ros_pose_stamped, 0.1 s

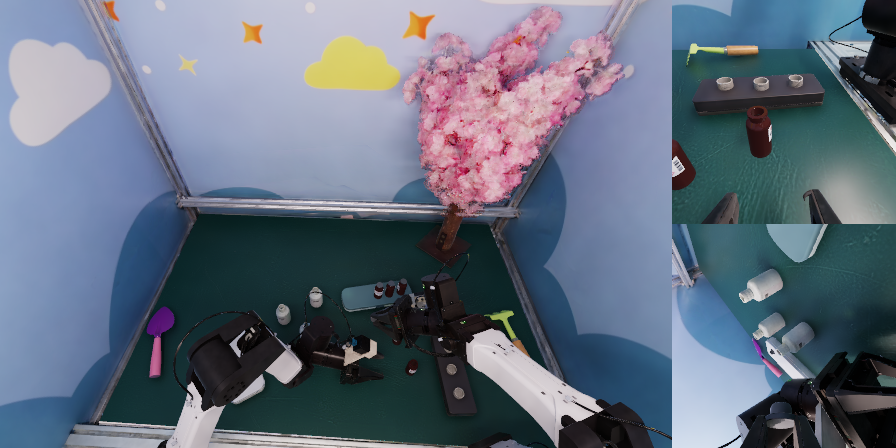R 285 -103 156, 33 75 -58, -60 -30 -74, 17. L 210 -110 54, -13 -96 -24, -99 13 4, 45. Camera -56 -1 860, 68 0 -73, -1 -100 0
right_pose: {position: {x: 0.2851, y: -0.1027, z: 0.1557}, orientation: {x: -0.807, y: 0.370, z: 0.006, w: 0.460}}
right_gripper: {position: 0.0172}
left_pose: {position: {x: 0.2097, y: -0.1096, z: 0.0542}, orientation: {x: 0.529, y: -0.582, z: 0.396, w: 0.474}}
left_gripper: {position: 0.0453}

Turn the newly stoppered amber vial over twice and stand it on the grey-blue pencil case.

right_pose: {position: {x: 0.2723, y: -0.1363, z: 0.1306}, orientation: {x: -0.831, y: 0.434, z: 0.032, w: 0.348}}
right_gripper: {position: 0.0000}
left_pose: {position: {x: 0.2156, y: -0.1468, z: 0.0555}, orientation: {x: 0.523, y: -0.549, z: 0.442, w: 0.479}}
left_gripper: {position: 0.0462}
